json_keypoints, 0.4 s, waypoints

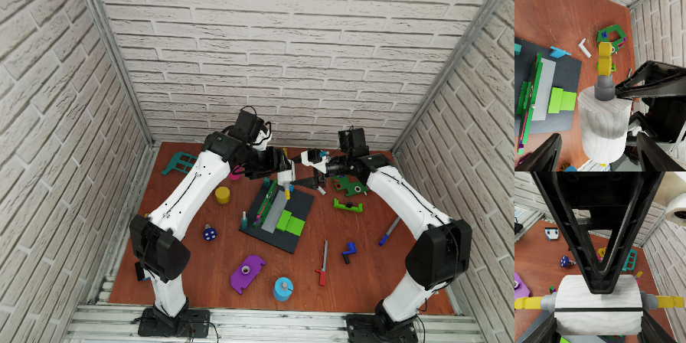R 368 -30 293, 6 94 -34, 95 5 30, 66. L 362 21 308, 27 -67 -70, -17 -74 65, 71. Camera -111 93 905, 61 -2 -79, 2 -100 4
{"right": {"points": [360.8, -142.3, 334.4, 326.6, -32.0, 280.5, 408.4, -27.4, 306.4]}, "left": {"points": [330.2, 101.1, 391.3, 354.5, -12.6, 337.0, 369.6, 55.0, 278.2]}}

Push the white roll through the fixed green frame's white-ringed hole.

{"right": {"points": [360.6, -142.4, 334.1, 332.0, -31.7, 282.1, 402.3, -27.8, 304.2]}, "left": {"points": [339.5, 74.8, 368.8, 362.4, -39.4, 315.2, 377.5, 27.3, 255.9]}}
